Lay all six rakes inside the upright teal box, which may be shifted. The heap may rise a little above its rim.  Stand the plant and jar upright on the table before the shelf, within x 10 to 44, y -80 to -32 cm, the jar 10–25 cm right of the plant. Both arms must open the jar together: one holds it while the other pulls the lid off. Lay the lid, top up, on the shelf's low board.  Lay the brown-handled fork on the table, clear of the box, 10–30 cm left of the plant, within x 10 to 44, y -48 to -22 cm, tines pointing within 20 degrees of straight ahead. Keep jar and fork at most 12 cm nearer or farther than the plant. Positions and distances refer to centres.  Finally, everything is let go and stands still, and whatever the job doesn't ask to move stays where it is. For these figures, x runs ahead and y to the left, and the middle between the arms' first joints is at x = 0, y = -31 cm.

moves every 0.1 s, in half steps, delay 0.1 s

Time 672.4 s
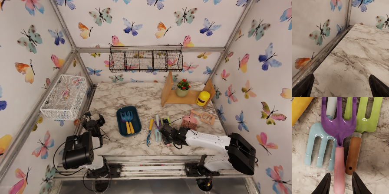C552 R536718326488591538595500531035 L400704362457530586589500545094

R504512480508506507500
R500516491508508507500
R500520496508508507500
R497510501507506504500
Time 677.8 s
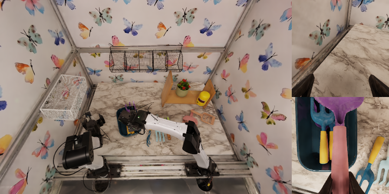C552 R480695341486591540596502529023 L400704362457530586589500545094

R463570505493498496490
R483576498493498496490
R488574498
R487560500
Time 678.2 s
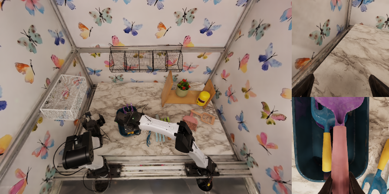C552 R476703342488592538596500530023 L400704362457530586589500545094

R484556500
R486554501
R489558499
R491556500
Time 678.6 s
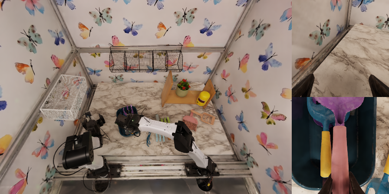C552 R476708342488591538596501530023 L400704362457530586589500545094

R488548500
R488544500
R491546500
R494548499
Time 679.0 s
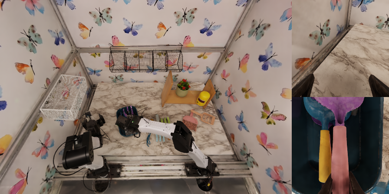C552 R475712342487591539596501530023 L400704362457530586589500545094

R495548497
R496542498
R496534498
R495530497
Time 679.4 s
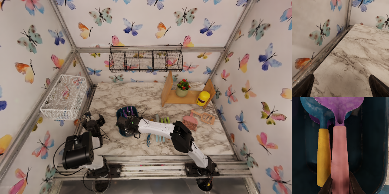C552 R475714342487591539596501530023 L400704362457530586589500545094

R496528498
R496530498
R496530498
R498526499
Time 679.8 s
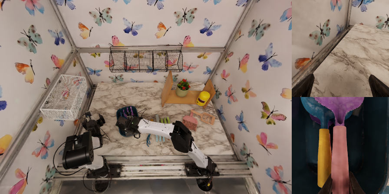C552 R474715342486591538595502530023 L400704362457530586589500545094

R500518500
R500506500
hold
hold
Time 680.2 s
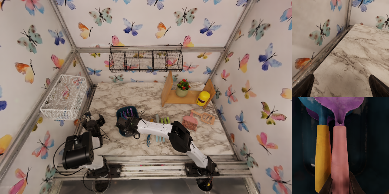C552 R474718341487592537595501530023 L400704362457530586589500545094

R500500500500500500514
R500500500500500500513
R500500500500500500512
hold
hold
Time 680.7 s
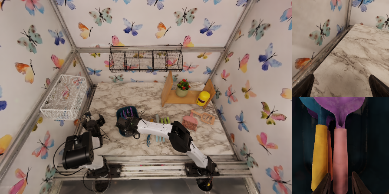C552 R474718341487592537595502530035 L400704362457530586589500545094

hold
R500478500
R500454500
R502414501
R501382503
R525374500498508499500
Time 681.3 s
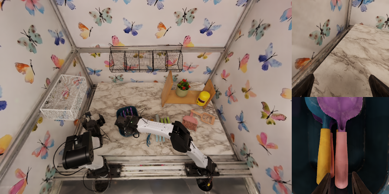C552 R473711342486592537595503530035 L400704362457530586589500545094

R554382497493516496500
R590426494488526493500
R609446496486536497500
R596454500490534501500
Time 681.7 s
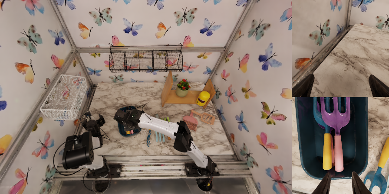C552 R477699342489593535597503524035 L400704362457530586589500545094

R590456501493536508500
R584460500494538511500
R573468499494532511500
R570474502497534514500
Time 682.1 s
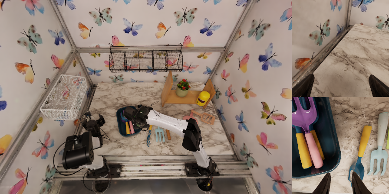C552 R494698343497595530600502505035 L400704362457530586589500545094

R568482505499534515500
R566488504499532515500
R543494505501526514500
R522500505504518514500
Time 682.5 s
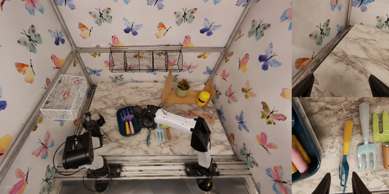C552 R505700344499596528599504490035 L400704362457530586589500545094

R510504503505512512500
R505502503503508511500
R503492504505508512500
R503484504505506512500
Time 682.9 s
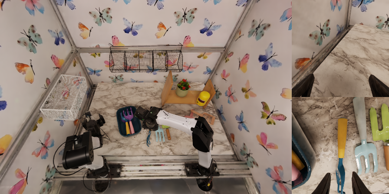C552 R507706343499596527599505487035 L400704362457530586589500545094

R504484505506506510500
R507484504506506510500
R507484504505508507500
R507482504505506507500
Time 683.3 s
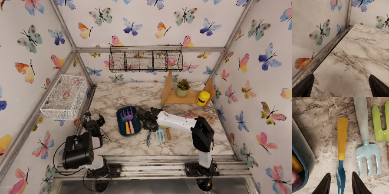C552 R508709343498596527599506485035 L400704362457530586589500545094

R504476505505506507500
R505474503505504507500
R505472503503504506500
R505470503503504506500
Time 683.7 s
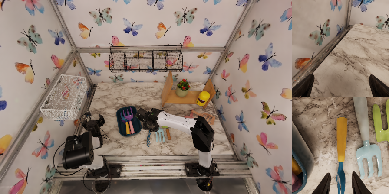C552 R507709344497596527599507485035 L400704362457530586589500545094

R506470501504504505500
R504474500504504505500
R505484498
R505496498
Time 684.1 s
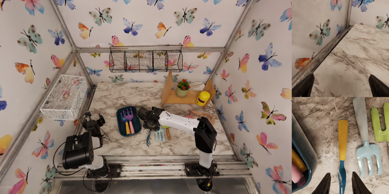C552 R507705344494595529598511483035 L400704362457530586589500545094

R505504498
R504504497
R503504499
R502504501
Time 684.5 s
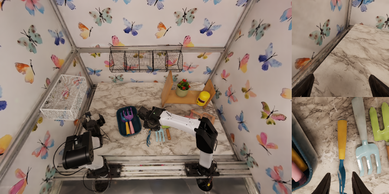C552 R508705344495596529598511483035 L400704362457530586589500545094

R502504501
hold
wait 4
R500528512
R501552523
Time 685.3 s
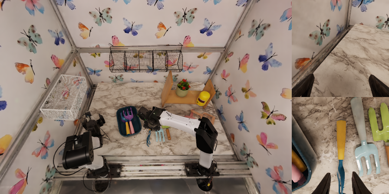C552 R508706344495596529598510483035 L400704362457530586589500545094

R498572529
R493574530500496500500
R485568524502494501500
R483546518503492504500
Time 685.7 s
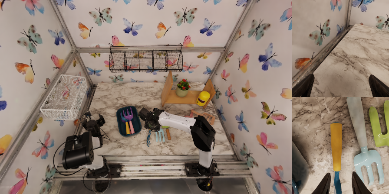C552 R510716347498596528598508481035 L400704362457530586589500545094

R482538513503494504500
R485534510501494503500
R486536508
R490536506
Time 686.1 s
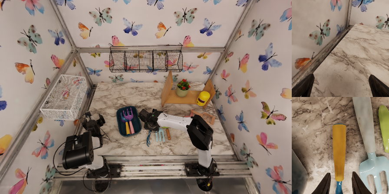C552 R509719348496595530598510482035 L400704362457530586589500545094

R491534504
R493532505
R494532503
R494530503
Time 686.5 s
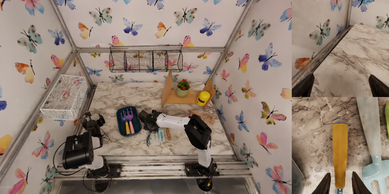C552 R508723348496595530598510482035 L400704362457530586589500545094

R494526503
R494520503
R495516502
R495514502
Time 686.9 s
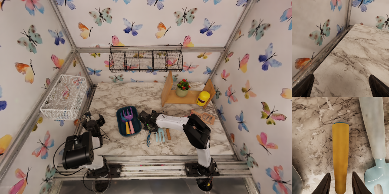C552 R508724349496595530598510482035 L400704362457530586589500545094

R496514500
R496514500
R497512501
R497508501
R497502501
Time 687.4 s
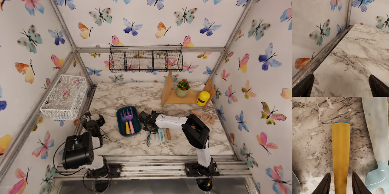C552 R508726349496595530598509483035 L400704362457530586589500545094

R496500498
R496500498
hold
hold
